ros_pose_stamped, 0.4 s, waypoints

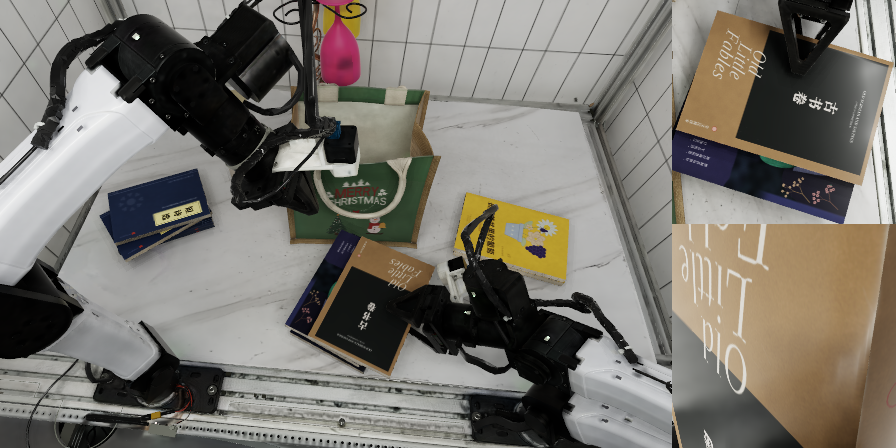R 133 -82 67, 26 77 -58, -21 -54 -81, 50. L 172 66 302, -4 -55 -83, -100 6 1, 0. Camera -137 5 742, 54 5 -84, 9 -100 1
right_pose: {position: {x: 0.1332, y: -0.0819, z: 0.0670}, orientation: {x: -0.876, y: 0.156, z: -0.070, w: 0.451}}
right_gripper: {position: 0.0498}
left_pose: {position: {x: 0.1721, y: 0.0656, z: 0.3025}, orientation: {x: 0.659, y: -0.694, z: 0.195, w: 0.214}}
left_gripper: {position: 0.0000}

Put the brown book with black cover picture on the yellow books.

right_pose: {position: {x: 0.1398, y: -0.0781, z: 0.1142}, orientation: {x: -0.836, y: 0.155, z: -0.088, w: 0.519}}
right_gripper: {position: 0.0000}
left_pose: {position: {x: 0.1726, y: 0.0652, z: 0.3015}, orientation: {x: 0.659, y: -0.694, z: 0.194, w: 0.214}}
